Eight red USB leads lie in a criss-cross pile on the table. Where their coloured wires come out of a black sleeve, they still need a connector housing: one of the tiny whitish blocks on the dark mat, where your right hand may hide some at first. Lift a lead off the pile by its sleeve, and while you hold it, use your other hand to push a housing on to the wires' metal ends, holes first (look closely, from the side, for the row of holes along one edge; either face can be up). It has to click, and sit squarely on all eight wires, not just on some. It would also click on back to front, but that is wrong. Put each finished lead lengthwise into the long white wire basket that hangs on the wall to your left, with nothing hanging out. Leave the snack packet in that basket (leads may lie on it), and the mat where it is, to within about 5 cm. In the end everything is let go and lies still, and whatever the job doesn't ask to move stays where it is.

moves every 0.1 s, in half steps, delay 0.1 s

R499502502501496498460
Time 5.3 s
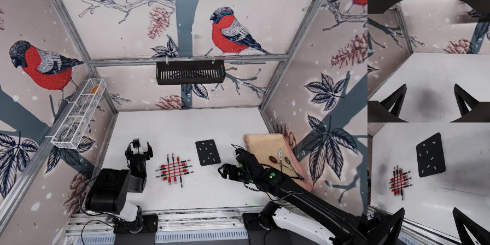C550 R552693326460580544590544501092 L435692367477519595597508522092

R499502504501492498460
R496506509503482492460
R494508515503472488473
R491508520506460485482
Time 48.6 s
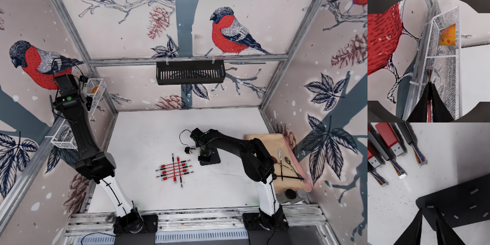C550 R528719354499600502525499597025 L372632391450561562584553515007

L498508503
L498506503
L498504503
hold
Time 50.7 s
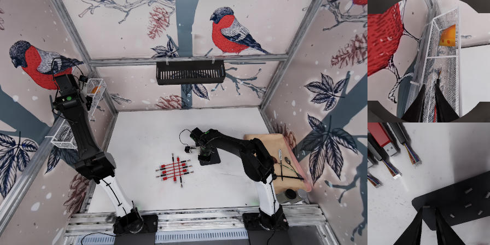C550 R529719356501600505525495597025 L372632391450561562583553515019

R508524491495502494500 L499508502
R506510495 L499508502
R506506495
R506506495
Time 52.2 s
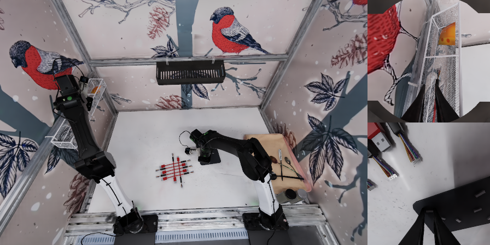C550 R530722355503600502526497597014 L372633391451562561584553514019

L519466486500500517500
R498498503502500501488 L537452482504500527500
R497492505503500502488 L561446481504502529500
R497480505505500506489 L581452487507502529500
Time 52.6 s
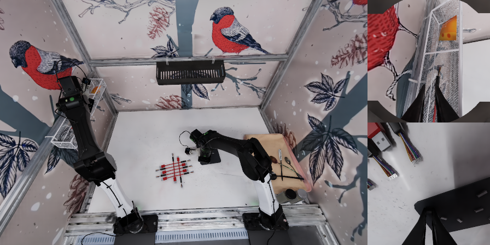C550 R530722355503600502526497597012 L373634389445560558579559513019

R498466506509500508490 L590462496508502524500
R504450501511500520490 L586480498508500517500
R510432492512498528490 L583498496506500509500
R518414488514498543490 L573508489507496500500
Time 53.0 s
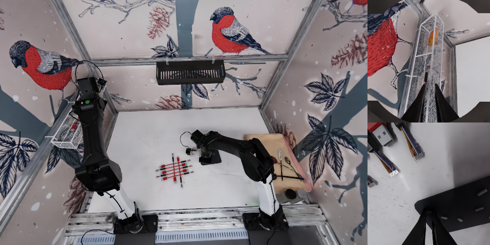C550 R532722353502600503526497596012 L389633389442556559573567508019

R513398492518496556490 L565502479512492496500
R506390492521494565490 L561498471516490491500
R501392491523490569490 L561502467516492487500
R497396486520488570490 L560508466516492484500
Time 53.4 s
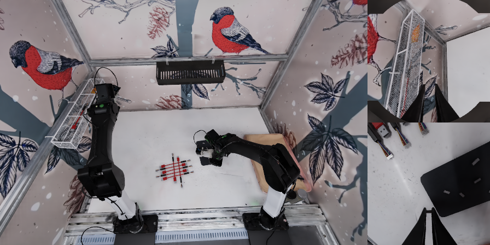C550 R542714348485599506531498595012 L401641386444560557575566505019

R498398484520486570490 L561514467515492481500
R498396484520486570490 L563520468514492480500
R500392483523484569490 L566522470512492479500
R498396482523484566490 L565524469511492481500
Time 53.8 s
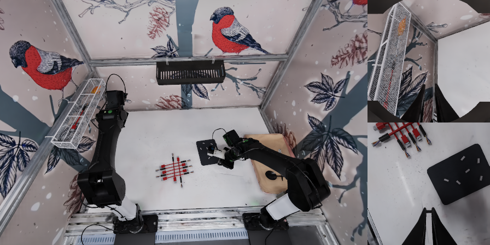C550 R549705343461591510532503595012 L411649381449565556581559506019

R496400481523484562490 L564526466509492480500
R489414485521484551490 L564530463507492478500
R482424490521484541490 L564530463507492478500
R475436498519484530490 L564532463507492478500
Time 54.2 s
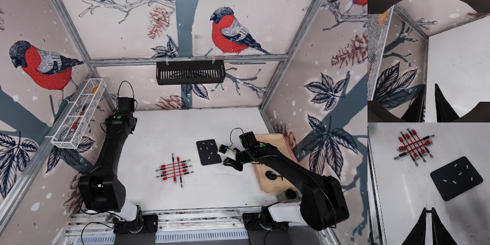C550 R553697339442580515532506595012 L422657377454570555586551506019

R476446500516486523490 L565536465506492477500
R478452504516488518490 L565536465506492477500
R481454506515490517490 L564536466506492477500
R484456506516492516490 L567536466506492477500
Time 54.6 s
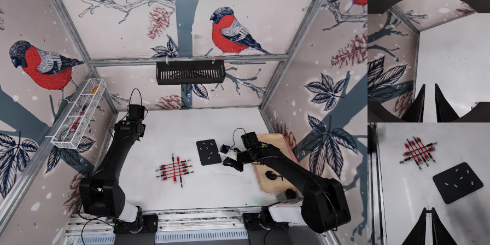C550 R552695338438577513529507596012 L432666372460575553590544506019

R484456506516492516490 L567536468504492476500
R486460507515492513490 L569536470505492475500
R488470507510494510490 L566538470505492475500
R493482507505498506490 L567538468506494473500
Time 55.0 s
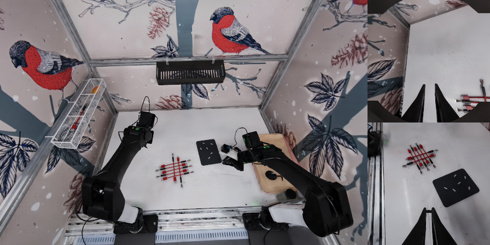C550 R550692338433573515526504597012 L443675367466579551593536506019

R497488508 L570536472506494473500
R499490509 L572534476507494471500
R500492507 L573536477506494473500
R499496504 L572538476506492473500
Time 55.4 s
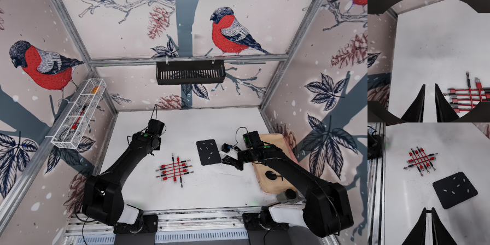C550 R550690339432571516525503597012 L453684361473583549596528506019

L572540476505492472500
L572540476505492472500
L573542477505492472500
L573546477502494472500
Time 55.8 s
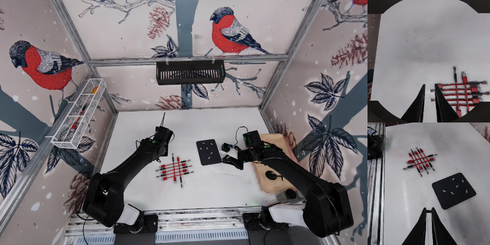C550 R549690339431571516525502597012 L464692357481586548598518507019

L571546481502494472500
L551534489502494479500
L543534493501494481500
L539532500501494484500
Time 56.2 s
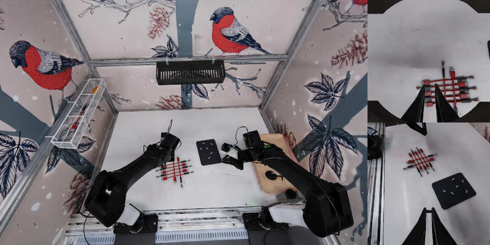C550 R549690339431571516525502597012 L473699353489587548599509508019

L537534499500496486500
L530526499500496490500
L522522503501496491500
L517518507502498494500
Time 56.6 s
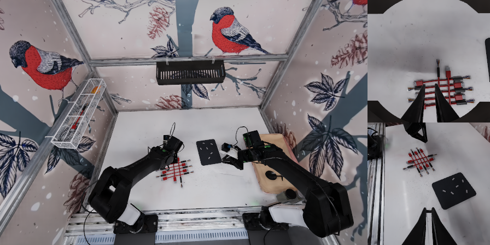C550 R549690339431571516525502597012 L477704353492588547600504509019

L515522506
L514522505
L515520503499498494500
L514518505
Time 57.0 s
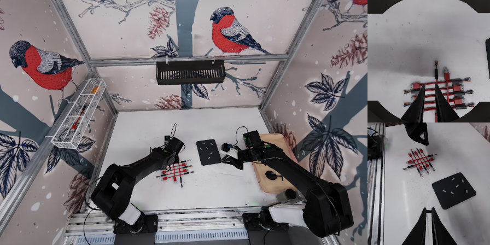C550 R549690339431571516525502597012 L478706354493588548599503510019

L511518505
L511514502
L507510500
L506506499
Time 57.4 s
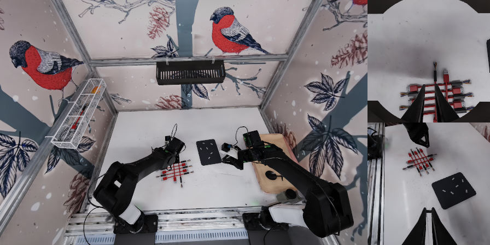C550 R550690339432571516525502597012 L479708355493588548599502510019

L505506496
L505506496
L503506495
L505504496
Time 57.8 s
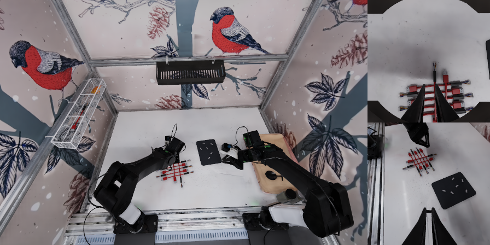C550 R550690339432571516525502597012 L479708355494587548599502510019

L502504497
hold
hold
hold
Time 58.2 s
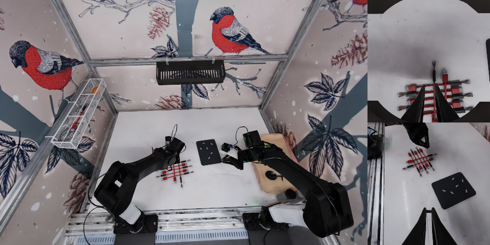C550 R550690339432571516525502597012 L480709354494588547599501511019

hold
L504508508
L507516514503502499500
L512528525506502499500
L514528533508502496500
L514524533508502496500
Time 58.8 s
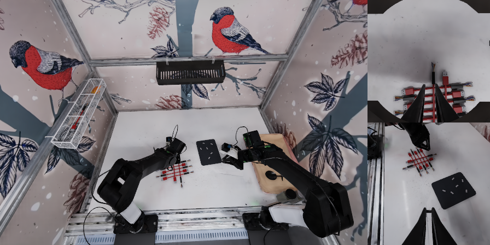C550 R550690339432571516525502597012 L481713356494588547599501511019

L511520530507502497500
L509516526506502499500
L505516521
L503514514
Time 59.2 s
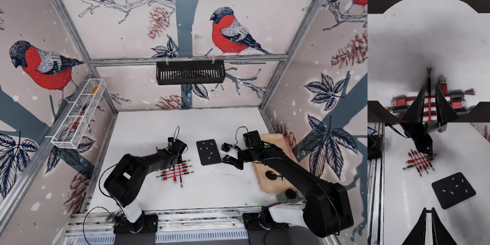C550 R550690339432571516525502597012 L483718359495587548599500510019

L500510510502502501500
L497512505501502503500
L495508504
L494510501498502503500
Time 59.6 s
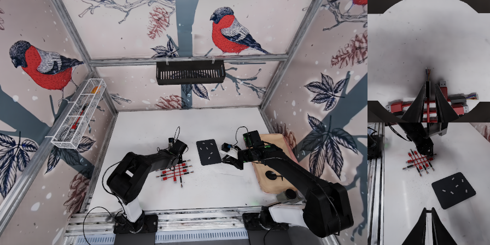C550 R550690339432571516525502597012 L483720359495587548599500510019

L493510503
L495508504
L496504502
L496500502
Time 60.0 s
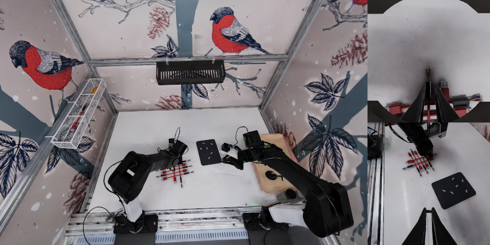C550 R550690339432571516525502597012 L483721359495588548600500510019

L495500504
L495498504
L495498504
L496498502
L496500502
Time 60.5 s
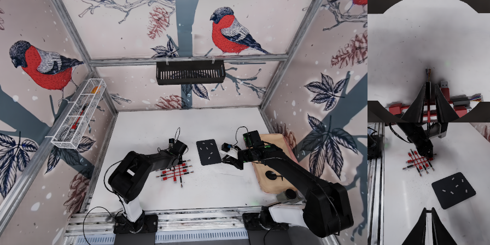C550 R550690339432571516525502597012 L483721359495588548600501509019

L496500502
L496500502
hold
hold
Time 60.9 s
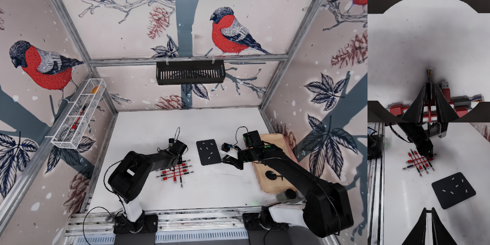C550 R550690339432571516525502597012 L483721359495588548600501509019

hold
L500500500499500502481
L500500500499500502481
L500498500499500502492
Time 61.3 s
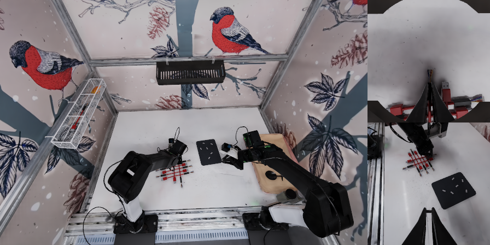C550 R550690339432571516525502597012 L482721359495588548600501509008

L500500500499500502492
L500500500499500502492
R500500500503498499490
R499498502507496500490
R493496503517490504490 L502494501
R491494503527486506490 L502488501
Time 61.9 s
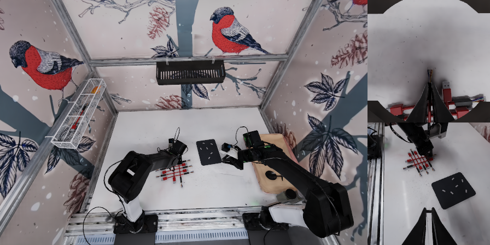C550 R550690339432571517525501597012 L482722359494588547600502509008

R486490507537480510490 L502474504
R482484509544476513490 L504462505
R475478512549472517490 L507440505503500495492
R472474512552472516490 L511424502507500490492
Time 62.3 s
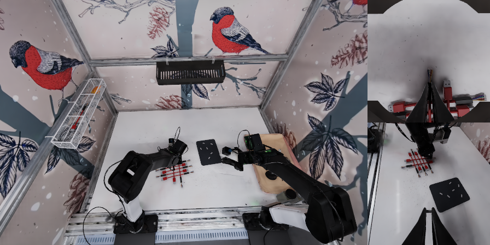C550 R549690339429566522518487597012 L482721358493589545600504509008

R471472514554470517490 L521414495509500477492
R471470514555470518490 L530416489508500467492
R472470512555470518490 L540428481507502454492
R472470512555468518490 L542442473504500447492
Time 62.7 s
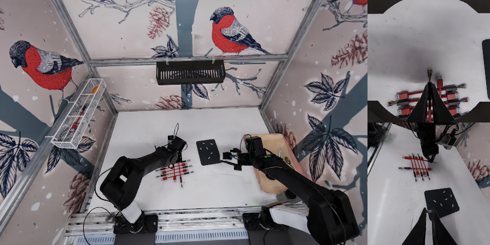C550 R546689340422556527508466594012 L484711358501588547600495508008

R472466512558468518490 L545452466503500442492
R472466512558470518490 L550456466504500437492
R473472511556470517490 L555452469506502434492
R474476509555470516490 L558446475509502434493
